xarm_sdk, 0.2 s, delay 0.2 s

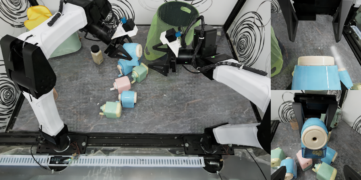R 286 -70 231, 23 94 -26, 97 -24 -1, 92. L 307 20 232, -21 -79 -58, -97 25 2, 57. Camera -129 -1 703, 49 0 -87, 1 -100 0
right.set_servo_cartesian([286.2, -70.0, 230.6, -178.0, -74.7, 74.1])
right.set_gripper_position(850)
left.set_servo_cartesian([306.6, 20.0, 231.9, 177.6, -54.6, -102.4])
left.set_gripper_position(522)

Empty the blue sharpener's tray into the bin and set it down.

right.set_servo_cartesian([289.6, -52.4, 219.0, -173.9, -75.0, 71.0])
right.set_gripper_position(624)
left.set_gripper_position(366)
